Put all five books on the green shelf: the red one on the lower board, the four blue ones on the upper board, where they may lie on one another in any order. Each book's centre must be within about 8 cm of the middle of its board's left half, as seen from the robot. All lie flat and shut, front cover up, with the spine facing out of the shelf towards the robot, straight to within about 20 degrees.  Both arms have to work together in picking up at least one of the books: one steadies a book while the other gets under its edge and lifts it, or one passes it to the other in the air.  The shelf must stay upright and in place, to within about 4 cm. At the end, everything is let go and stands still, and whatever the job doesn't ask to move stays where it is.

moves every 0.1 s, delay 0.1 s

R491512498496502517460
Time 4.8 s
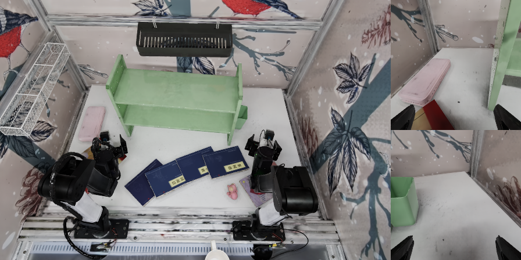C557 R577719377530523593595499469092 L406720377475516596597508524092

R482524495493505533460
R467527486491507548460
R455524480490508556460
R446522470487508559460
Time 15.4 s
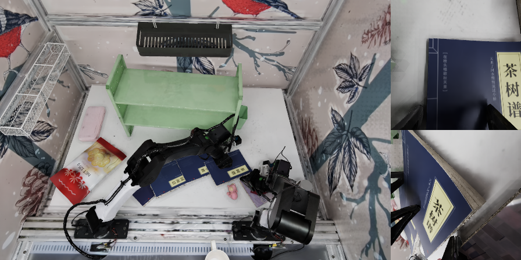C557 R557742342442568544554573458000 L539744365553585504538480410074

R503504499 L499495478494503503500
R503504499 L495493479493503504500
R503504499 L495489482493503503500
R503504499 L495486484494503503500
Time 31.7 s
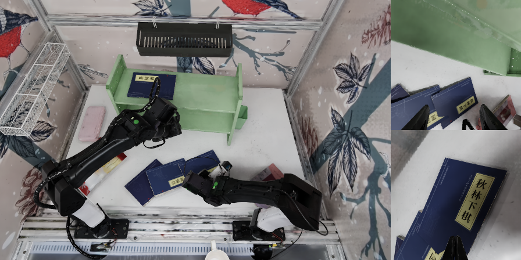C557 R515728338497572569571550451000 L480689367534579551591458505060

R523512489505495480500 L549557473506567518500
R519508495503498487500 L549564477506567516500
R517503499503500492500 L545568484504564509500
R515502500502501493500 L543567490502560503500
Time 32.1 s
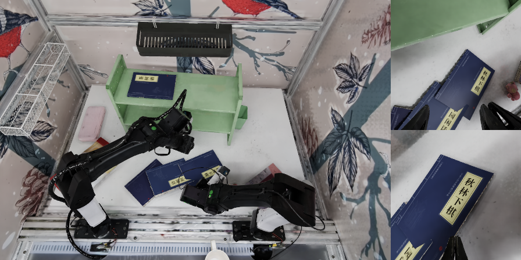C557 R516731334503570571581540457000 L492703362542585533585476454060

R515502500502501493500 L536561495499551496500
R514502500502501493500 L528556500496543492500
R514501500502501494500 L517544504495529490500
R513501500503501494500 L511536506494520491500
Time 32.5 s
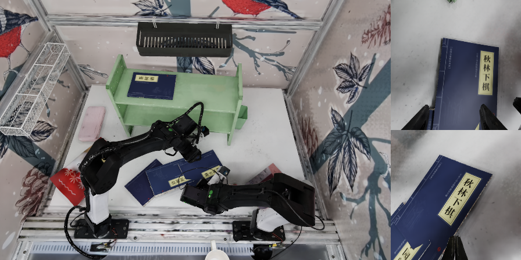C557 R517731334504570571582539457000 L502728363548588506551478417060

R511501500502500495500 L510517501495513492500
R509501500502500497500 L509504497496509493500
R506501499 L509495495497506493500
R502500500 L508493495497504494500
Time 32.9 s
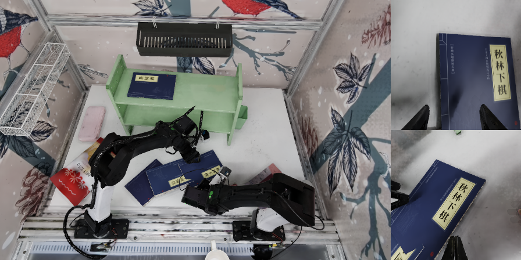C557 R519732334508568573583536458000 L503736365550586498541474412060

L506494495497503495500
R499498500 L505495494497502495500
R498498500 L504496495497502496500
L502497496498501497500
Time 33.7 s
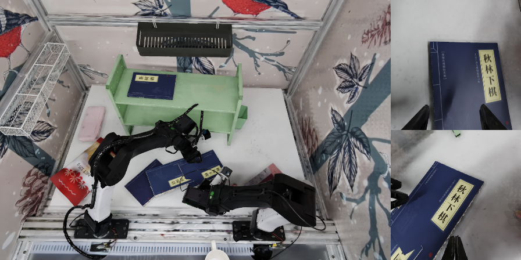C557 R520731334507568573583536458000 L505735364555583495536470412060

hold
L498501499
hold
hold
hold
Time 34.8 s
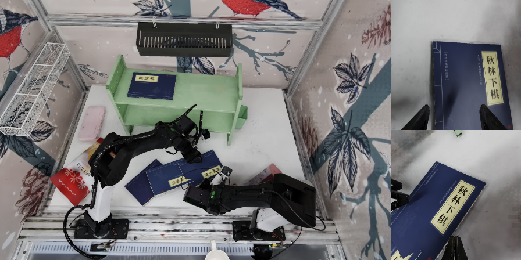C557 R521733336507567574583536459000 L505736365556583497540470414060

R494520506 L501520504501497501500
R493521504 L501522503
R495518504498500501500 L501523501
R497515504 L500525499499499502500
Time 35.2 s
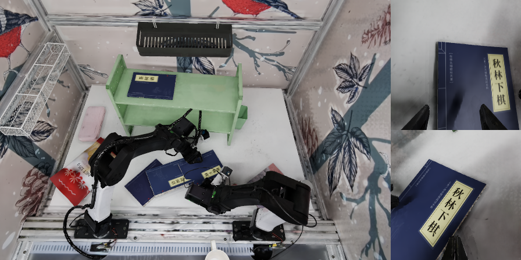C557 R521739337507567574584537459000 L506738366557582500542471414060

R499512504 L499525497498499503500
R500510502498500500500 L499522497497499504500
R501508500 L500518498498499503500
R501507500 L500516498498499503500
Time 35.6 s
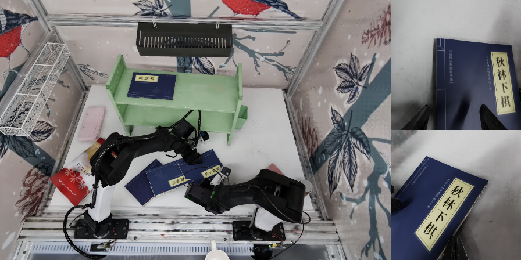C557 R521741339507567574583537459000 L505740366557582500542470414060

R501506500 L501515498498499503500
R501505499 L500516498498499503500
R501506499 L500516498498499503500
R502505499 L499514499498499503500
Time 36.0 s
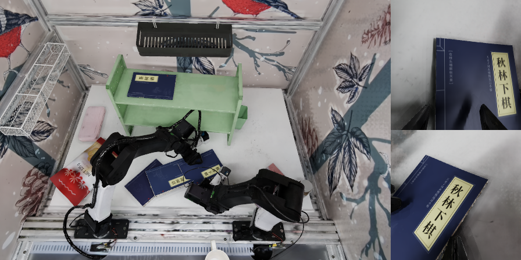C557 R520742339507567574584537459000 L505742366557582500543470415060

R502504499 L499508499
R502503499 L500503499
R502503498 L500503499
R502503498 L500503499
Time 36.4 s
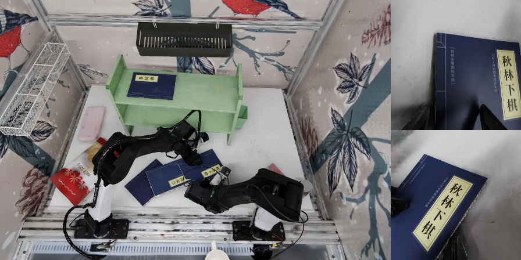C557 R520742339507567574583537459000 L505744366556583500544470416060

R502503498 L500503499
R502503498 L500503499
R502503498 L499503499
R501503499 L499503499
R501503498 L499503498
R501502498 L499503498
R501502498 L498503498
R501502498 L498503498
R500504498498499500500 L501501494
R499505497497499501500 L503499490
R499504498 L505499488500500500500
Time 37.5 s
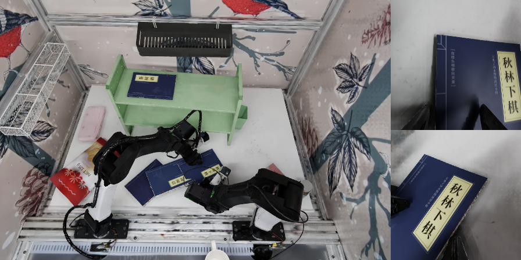C557 R520742339507567574583537459000 L506744366555583500545471415060

R499504498 L507498485
R499504498 L504499483498501500500
R500504497 L500500481497502501500
R499504497 L496498480495502502500
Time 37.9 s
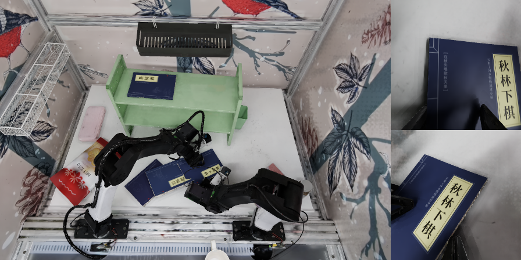C557 R520742339506567574583538459000 L507744365555584502545473415060

R499504497 L494496480493503503500
R500504497 L494492482493503502500
R500504497 L495488484494503501500
R500504497 L496484487495502500500
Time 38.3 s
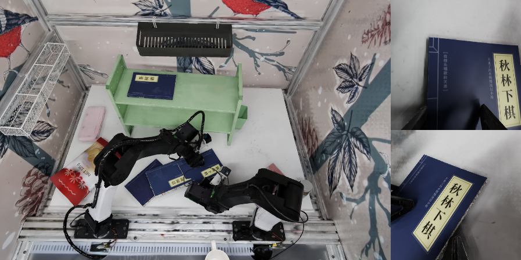C557 R520742339506567574583538459000 L507744365554584502546473415060

R499504497 L496481490496502499500
R499504497 L497481490496502499500
R500504497 L498481490497502498500
R500504497 L499481491497502497500
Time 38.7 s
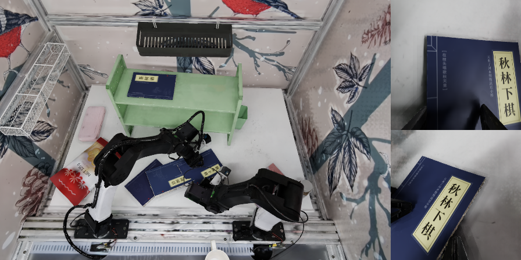C557 R520742339506567574583538459000 L506744364552585501547473416060

R500504497 L500481492498502497500
R499504497 L500481491498502497500
R500504497 L500481491498502497500
R499504497 L501481492498503497500
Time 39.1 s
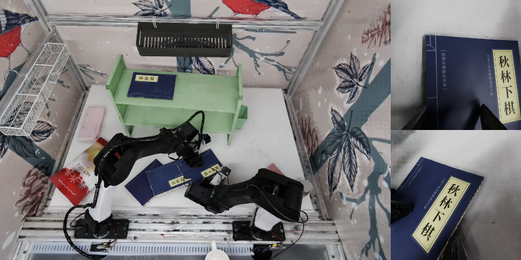C557 R520742339506567574583538459000 L506744364551586501547473416060

R499504497 L504483494499503495500
R500504497 L508486497500503495500
R500504497 L510489498501503494500
R500504497 L509493498500503495500
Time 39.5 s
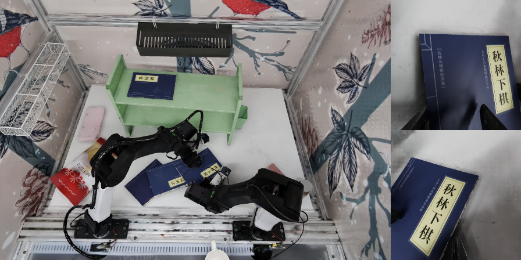C557 R520742339506567574583538459000 L503741363550587499548472417060

R500504497 L509494498500502495500
R499504497 L508495498500502496500
R499504497 L508496498500502496500
R500504497 L507497498500502497500
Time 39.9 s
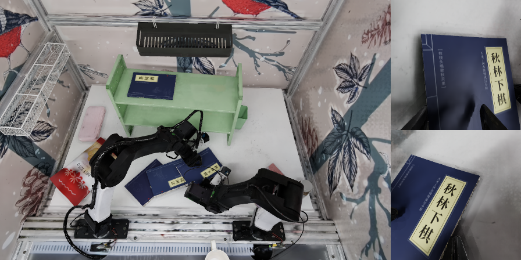C557 R520742339506567574583538459000 L504740363552586499547471417060

R499504497 L505498497
R500504497 L503500496
R500504497 L502500495
R500504497 L501501495
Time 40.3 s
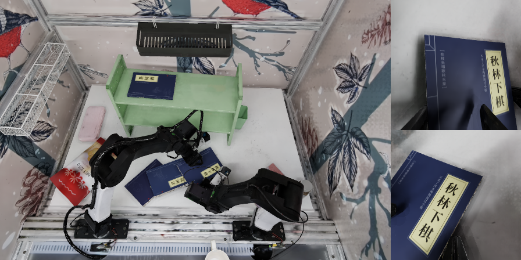C557 R520742339506567574583538459000 L505739364553585500546471416060

R500504497 L501501495
R500504497 L501501495
R499504497 L501501495
R500504497 L501501495
R500504497 L501501495
R500504497 L501501495
R499504497 L501501495
R499505497497499500500 L501499490496502499500
R499506496496499500500 L501498486494503498500
R499506496496499500500 L502493483493503498500
R499506496496499500500 L502490481492503498500
R499506496496499500500 L502486479490503499500
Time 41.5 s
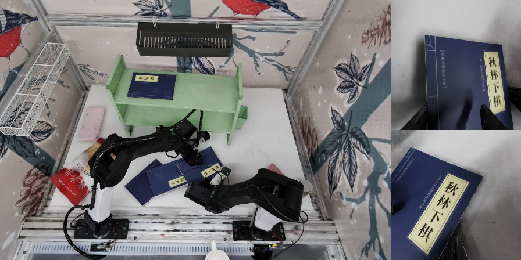C557 R520742339506567574583538459000 L506738364555584500545470416061

R499506496496499500500 L502483477489502500500
R499506496496499500500 L503483475488502500500
R499506496496499500500 L500487474488501502500
R499506496496499500500 L495492483490498504500
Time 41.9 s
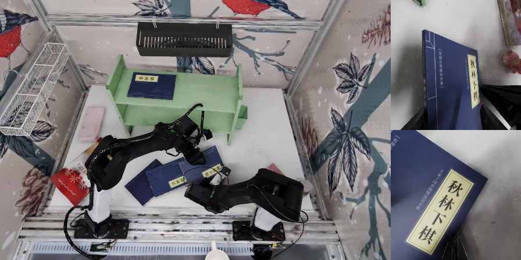C557 R520742339506567574583538459000 L510729357561579489537460416061

R499506496496499500500 L488491506495493505500
R499506496496499500500 L486489520498489505500
R499506496496499500500 L486489525500488505500
R499506496496499500500 L487491527501488505500
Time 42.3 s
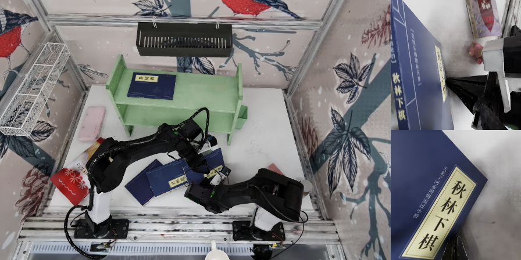C557 R520742339506567574583538459000 L513725346562574473529447421061

R499506496496499500500 L488493527503488505500
R499506496496499500500 L491496529505488504500
R500506496496499500500 L493499531507488504500
R500506496497499500500 L495502531509487504500
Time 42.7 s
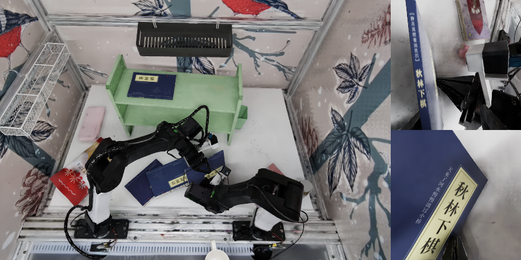C557 R520742339506567574583538459000 L514721344564570469529441425061

R501505496 L496504532511487504500
R501504496 L495508532512486505500
R502504495498500499500 L493514529512487507500
R502503495 L490519528511487509500
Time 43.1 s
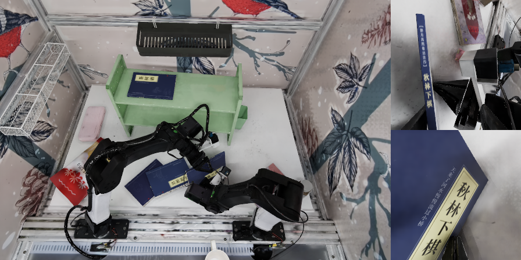C557 R520742339506567574583538459000 L515719344567568470528440425061

R502503495 L488521529511487510500
R503503496 L487520532511487510500
R503503496 L486518534511487510500
R503503496 L486516536512487509500
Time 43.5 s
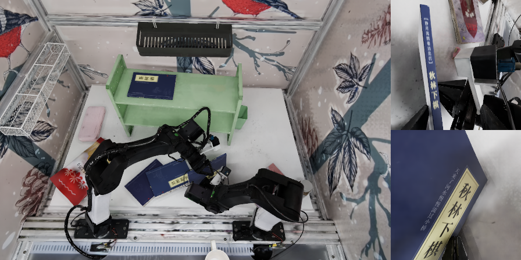C557 R520742339506567574583538459000 L516721342566568469528439426061

R503503496 L486516536512487509500
R503503496 L486516536512487509500
R503503496 L486515536512487509500
R503503496 L487514533511488509500
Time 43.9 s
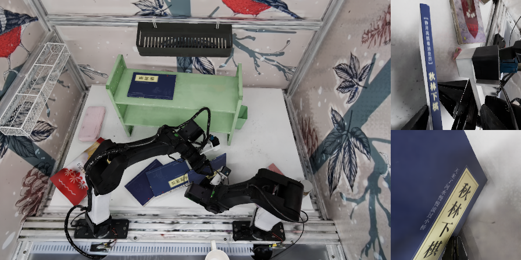C557 R520742339506567574583538459000 L516721342566568470528439426061

R504503496 L488512530510490509500
R504503496 L489510524509492508500
R503503496 L492509518508494507500
R503503496 L495507512506496505500
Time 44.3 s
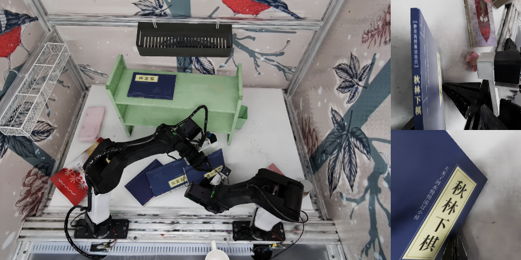C557 R520742339506567574583538459000 L514723347565572478536444425061

R503503496 L497505508505497504500
R504503496 L498503506503498503500
R503503496 L499502503
R503503496
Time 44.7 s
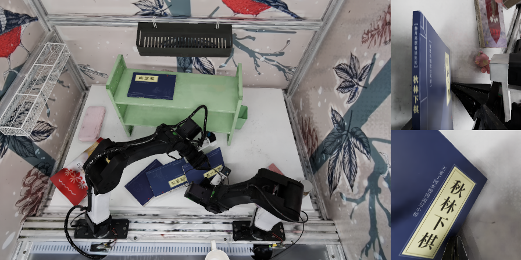C557 R520742339506567574583538459000 L513724350563575483540449424061

R503503496
R503503496
R503503496
R503503496
R503503496 L501499499499500500460
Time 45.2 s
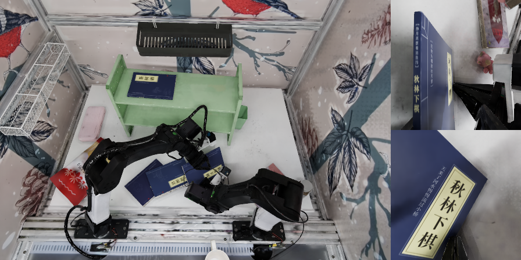C557 R520742339506567574583538459000 L513725350563576484541450423061

R504503496 L501499499499500500460
R503503496 L500499499500500500460
R503503496 L500500499500501500479
R503503496 L500500499500501500492
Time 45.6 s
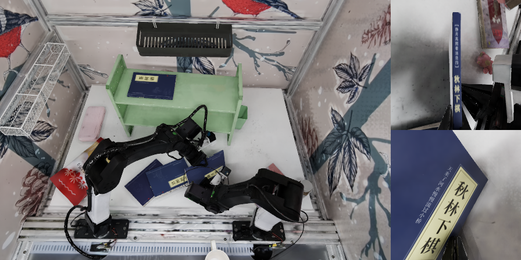C557 R520742339506567574583538459000 L513724350563576484541450424008

R503503496 L503498494498502498494
R503503496 L503498495498502498494
R503503496 L503498496498502498494
R503503496 L503498496498502498494
R503503496 L503498495498502498494
R506503494 L502497495498502499494
R508502493498501498500 L501497494497501499494
R512496488498501497500 L500488493497501500494
